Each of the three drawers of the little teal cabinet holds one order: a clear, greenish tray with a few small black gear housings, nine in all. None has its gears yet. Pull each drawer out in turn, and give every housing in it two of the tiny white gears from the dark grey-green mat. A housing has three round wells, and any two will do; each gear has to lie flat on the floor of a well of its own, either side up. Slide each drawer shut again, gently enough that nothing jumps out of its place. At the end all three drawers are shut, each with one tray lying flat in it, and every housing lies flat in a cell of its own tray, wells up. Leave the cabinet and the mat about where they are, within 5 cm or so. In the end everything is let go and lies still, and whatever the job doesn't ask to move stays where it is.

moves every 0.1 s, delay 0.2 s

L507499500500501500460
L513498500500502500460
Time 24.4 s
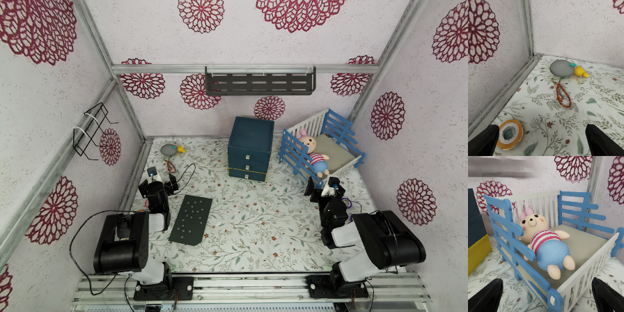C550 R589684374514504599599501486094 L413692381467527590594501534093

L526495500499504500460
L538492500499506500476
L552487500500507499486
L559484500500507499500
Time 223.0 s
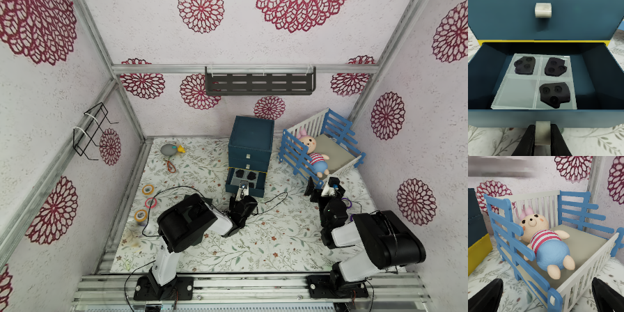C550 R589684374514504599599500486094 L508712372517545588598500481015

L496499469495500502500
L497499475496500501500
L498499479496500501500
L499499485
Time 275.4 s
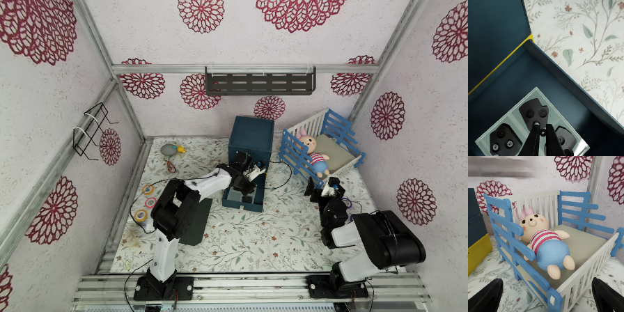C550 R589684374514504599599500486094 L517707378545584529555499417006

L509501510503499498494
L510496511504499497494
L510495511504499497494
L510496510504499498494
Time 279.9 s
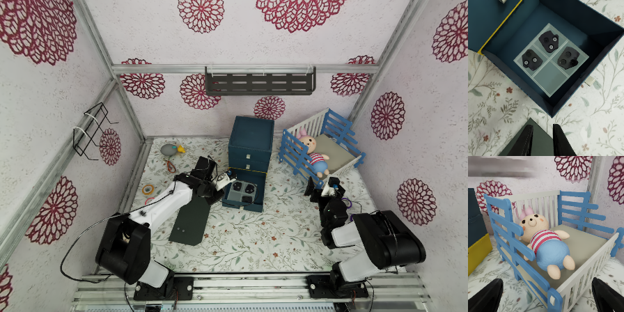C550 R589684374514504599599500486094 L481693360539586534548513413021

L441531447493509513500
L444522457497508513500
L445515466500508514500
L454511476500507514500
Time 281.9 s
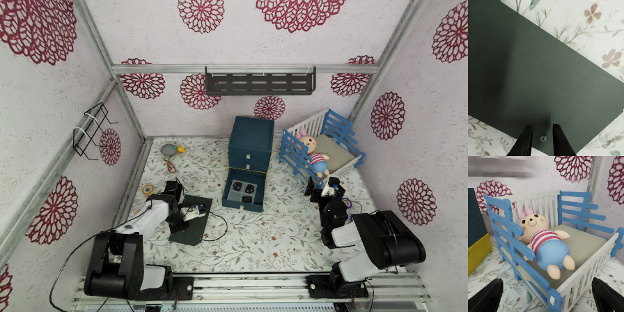C550 R589684374514504599599500486094 L445715336513599511536505407021

L498506487496501500500
L498508486495501500500
L498509485493501501500
L498510485493501501500
L498508486494501500500
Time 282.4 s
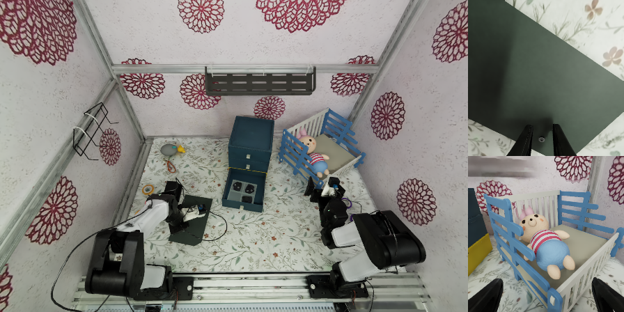C550 R589684374514504599599500486094 L445716335513599509536504407021

L498505488496501500500
L499504488497501500500
L499504488497501500500
L499504488497501500500
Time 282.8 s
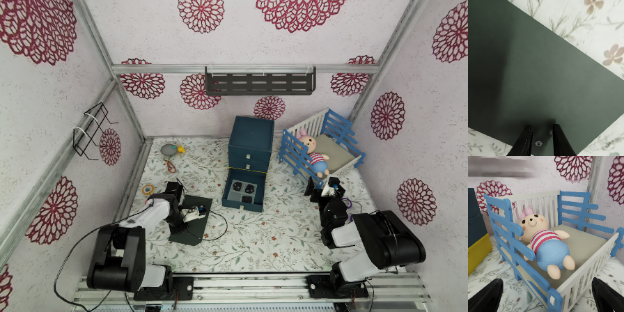C550 R589684374514504599599500486094 L445717335512599506536501407021

L499504488497501500500
L499502490
L499502491497501500500
L499502491497501500500
L499502492497500500500
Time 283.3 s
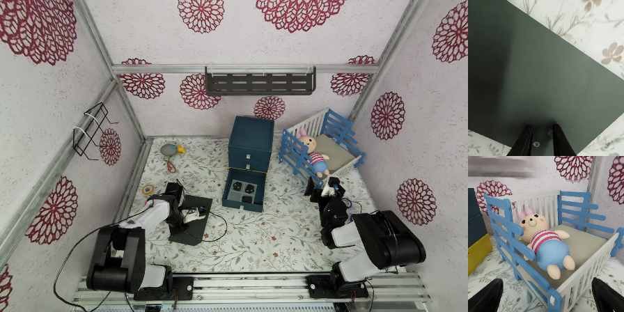C550 R589684374514504599599500486094 L445718334512599506535501407021

L499502492497500500500
L499502493497500500500
L499502494497500500500
L500502494497500500500
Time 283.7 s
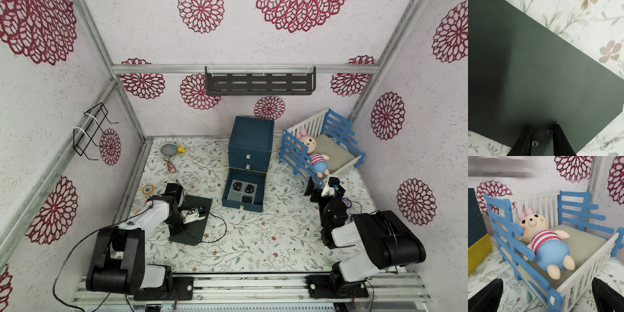C550 R589684374514504599599500486094 L444718333512599506535501406021

L500501495
L500501496
L500501497
hold
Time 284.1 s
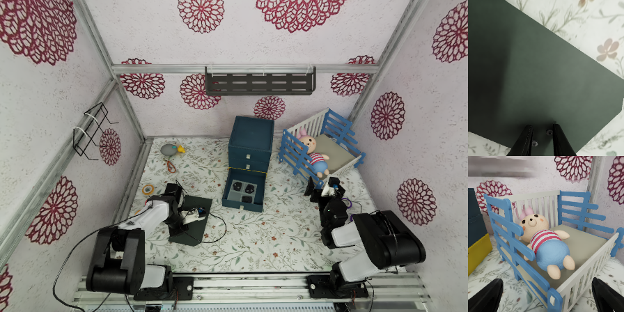C550 R589684374514504599599500486094 L444718332513599504535500406021

L501498506
L501498506
L501498506
L500499503502500500479
L500499500502500500479
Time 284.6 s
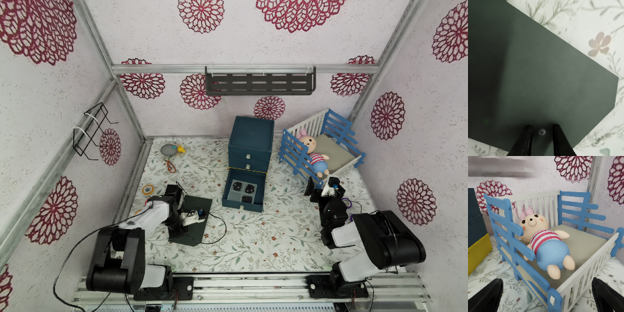C550 R589684374514504599599500486094 L444719330512599502535497406021

L500499500502500500493
L500499500502500500494
L500495503505500500494
L500491505507500500494
L501483510512500499494
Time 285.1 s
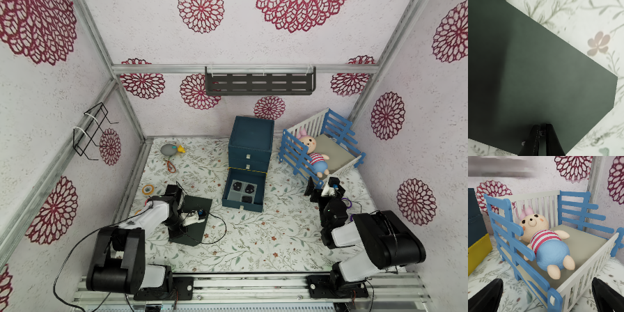C550 R589684374514504599599500486094 L444719330512599501535497406006

L502475517517500499494
L502472520518500498494
L503472520517500498494
L508470528514501498494
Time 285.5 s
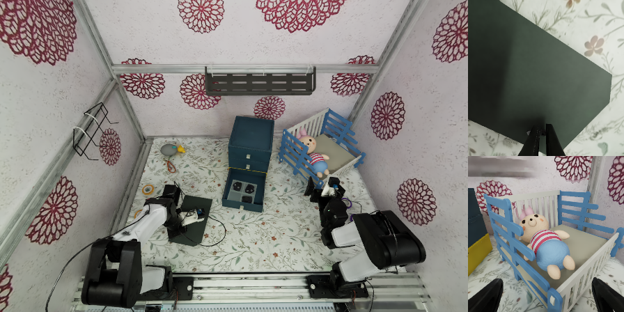C550 R589684374514504599599500486094 L444714331513599510535505406006

L514464537513502497494
L523454551514503497494
L530449557513503496494
L536447557512503495494
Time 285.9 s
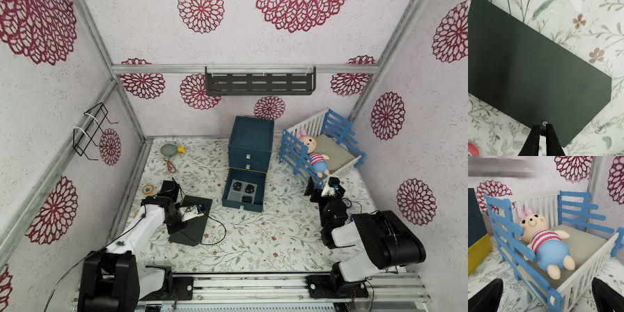C550 R589684374514504599599500486094 L446707337514597518533513407006

L538446556511503495494
L542447551511503494494
L545448548510503494494
L549450543510503493494
